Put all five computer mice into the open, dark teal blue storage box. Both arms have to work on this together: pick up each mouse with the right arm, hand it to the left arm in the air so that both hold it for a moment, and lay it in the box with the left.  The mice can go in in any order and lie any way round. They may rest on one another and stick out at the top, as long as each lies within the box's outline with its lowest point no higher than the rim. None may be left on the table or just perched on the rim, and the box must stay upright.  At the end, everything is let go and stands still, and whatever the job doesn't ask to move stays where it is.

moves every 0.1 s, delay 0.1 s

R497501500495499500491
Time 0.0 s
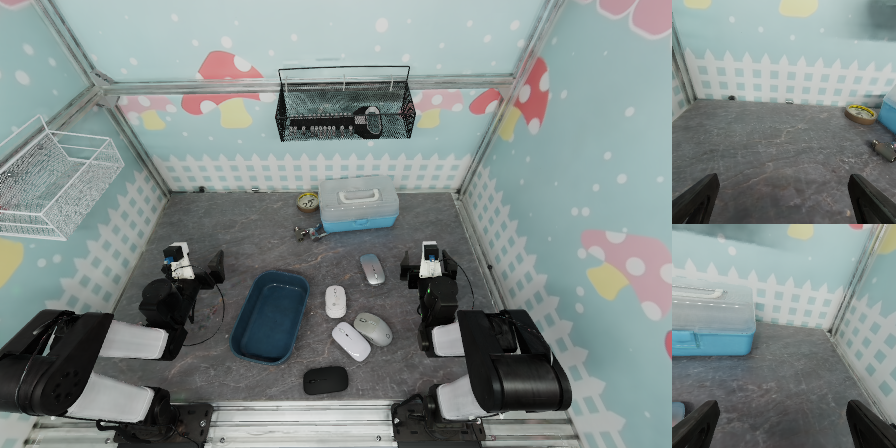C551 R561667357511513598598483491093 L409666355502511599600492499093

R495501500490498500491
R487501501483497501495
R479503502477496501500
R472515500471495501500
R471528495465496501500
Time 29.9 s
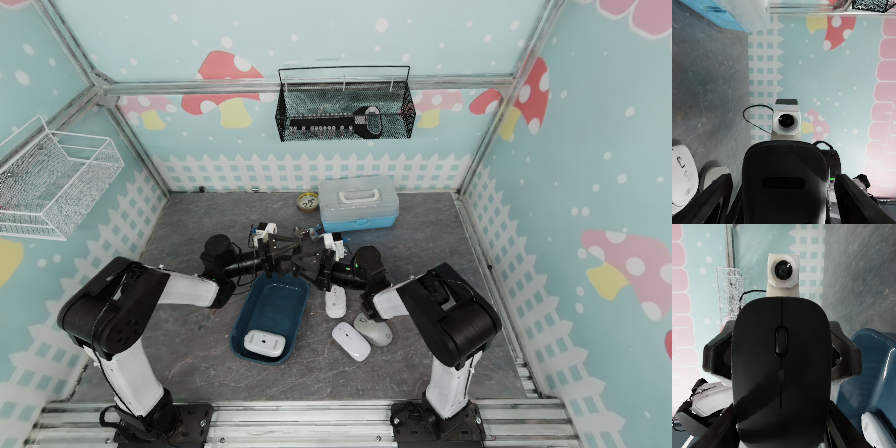C551 R474657342403501523501600499056 L476658352596501529501400502064

L500501500499500500460
L500501500499500500460
L500501500499500500460
hold
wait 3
R501500500500500500523
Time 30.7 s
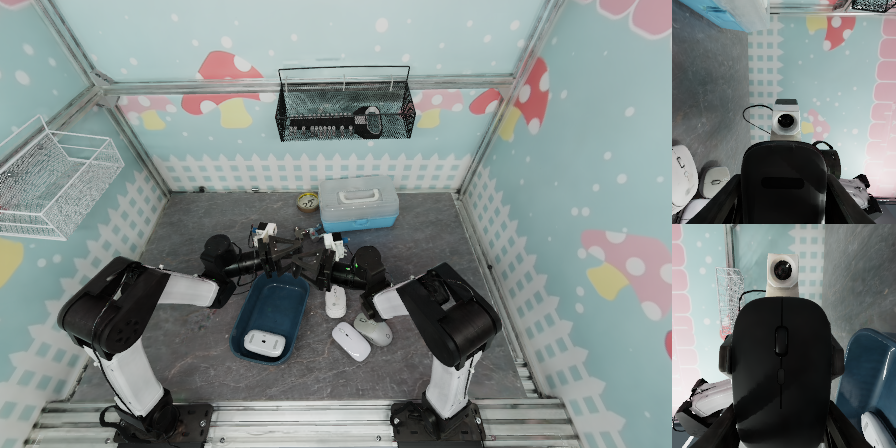C551 R474657342403501523501600499056 L476658352596501529501400502055

R502500500500500500523
R509500500500500500520 L494501500
R515500499 L489498500
R524501497501499498500 L484496498504502502490
R531501493502497496500 L480497496507504503490
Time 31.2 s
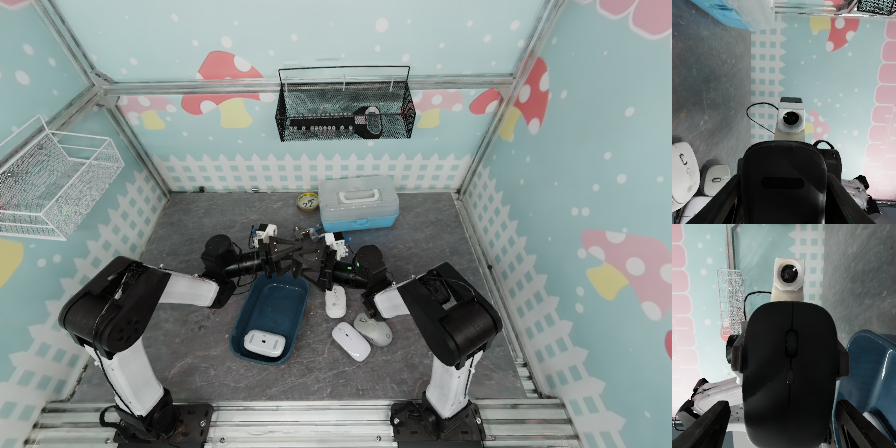C551 R476658343403501524501600499077 L476659352596502528501400505055

R529500486504493491500 L484496493512509507490
R524500481505490486500 L490493488518513510490
R520504477505487483500 L496489486522517513490
R520509476504486481500 L497485486525519513490
R521512477504486480500 L496487486525519513490
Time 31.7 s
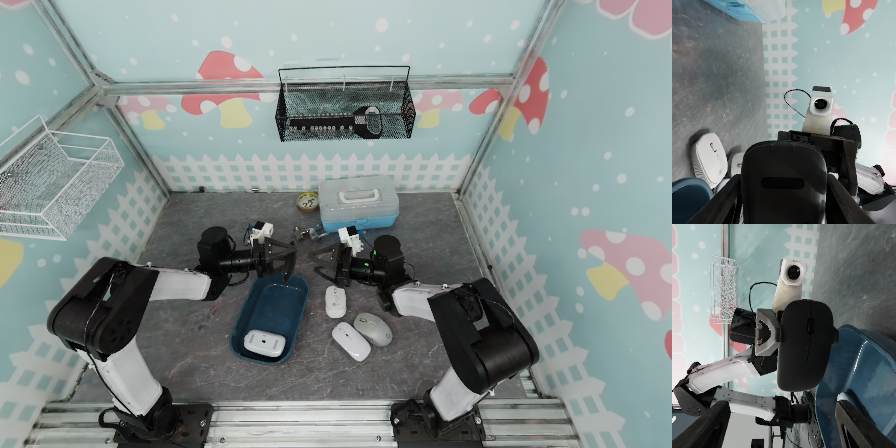C551 R486655341402511519512599509077 L472661351598511519512401495055

R523515474503486479500 L494493484523519514490
R524516471502486479500 L493497481521519514490
R525516469501486479500 L492497480521519514490
R525515466501486480500 L492496478521520514490
R526513465501486480500 L491497477520520513490
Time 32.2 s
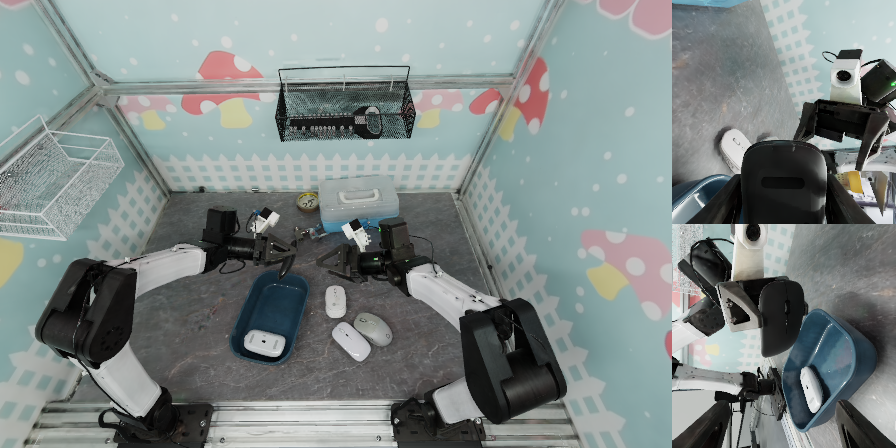C551 R493656338406533508534591524077 L472659350596526503526410466055

R527511465502487480500 L491501477519520514490
R528509467502488479500 L491508477517519515490
R528508467503488479500 L491511477515519516490
R529507468503488479500 L491509478516518516490
R529506468503488479500 L493506479517519515490
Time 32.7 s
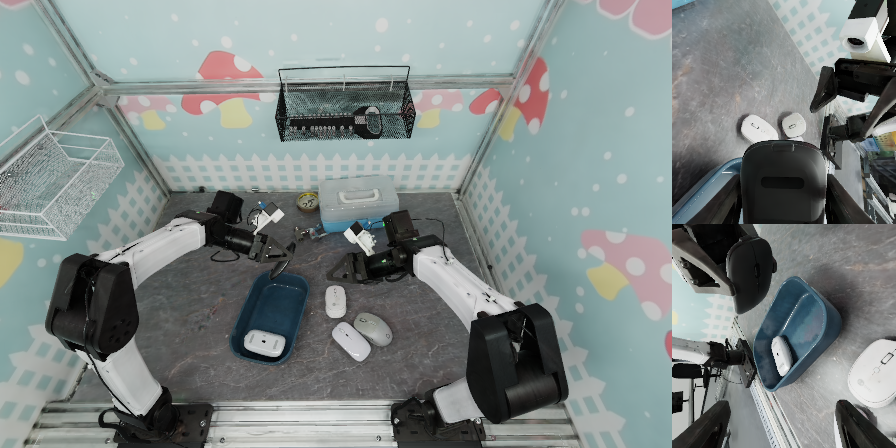C551 R501658332415553499549578538077 L470658347589544492531427439055

R530505469503488479500 L494504480517519515490
R530507469503488479500 L494506482517519515490
R530509469503489479500 L494508483516519515490
R530513470503489479500 L493511484516519515490
R530516471503489480500 L493513485516519515490
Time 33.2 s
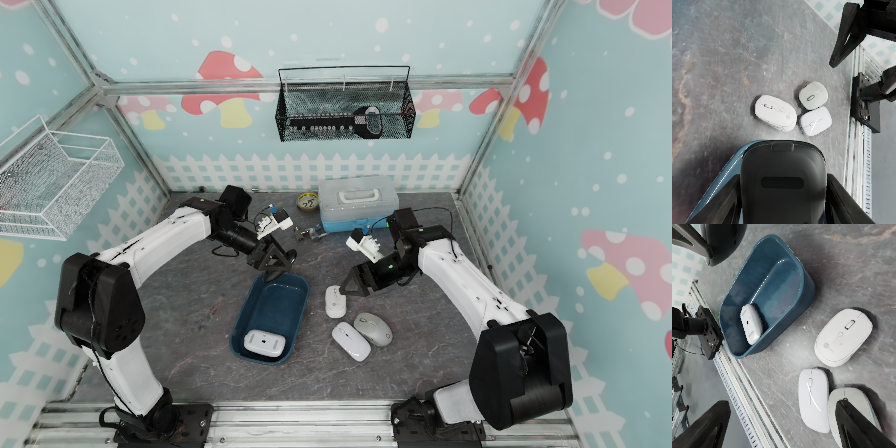C551 R510660326431572495559560554077 L469660343577563487528449419055

R530521471503489480500 L492516486517518515490
R530526470503489479500 L493518487517518515490
R530530468502489479500 L493519488518518515490
R530531469502489479500 L492519487518518515490
R529531471503489479500 L491519487518518515490
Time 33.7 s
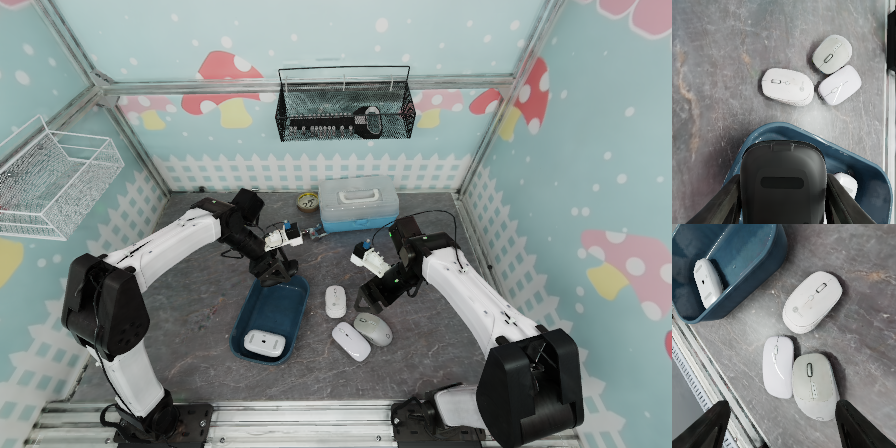C551 R519667321450587497563539567077 L468667340560579487517472406055

R529531473504489479500 L490516489519518514490
R527530475505489479500 L491512491520518514490
R526530478505489479500 L491510493521518513490
R522529481505489479500 L492509495521518513490
R520529484505490479500 L492510496521518513490
